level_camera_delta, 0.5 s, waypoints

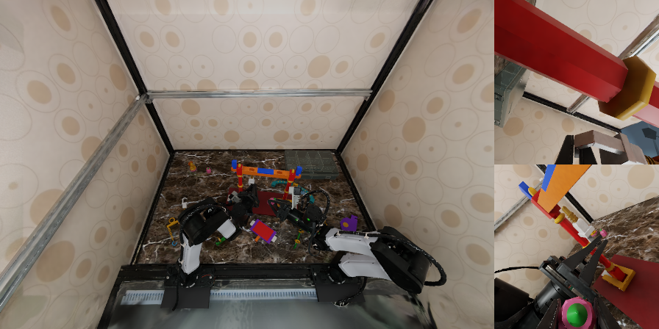R 111 700 381, -78 4 62, 47 70 55, 27. L 34 728 480, 33 -8 94, -48 -87 10, 4. Camera 897, 0 76 65, 100 0 0

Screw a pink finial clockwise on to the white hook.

R500500500500500500485 L500480501500499498496
